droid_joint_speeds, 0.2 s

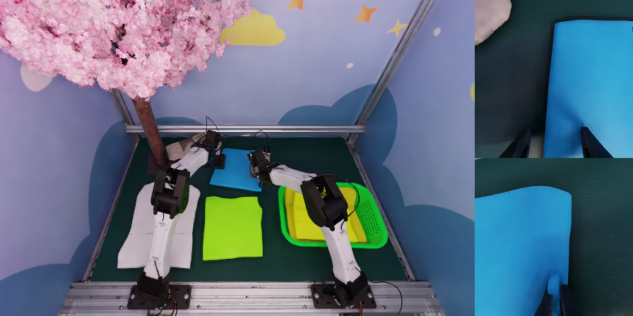R joints 32 130 95 -19 23 37, 507 -68 25, 65 -6 -76, -19 -98 -9, 9. L joints -15 138 112 -37 2 -8, 549 141 23, 43 -16 -89, -17 -98 10, 52. Camera -120 54 879, 64 -1 -77, 0 -100 1

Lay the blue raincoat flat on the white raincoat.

[-0.01, 0.00, 0.00, 0.01, -0.01, 0.00, 1.00, 0.00, 0.00, 0.00, 0.00, -0.02, 0.00, 0.48]
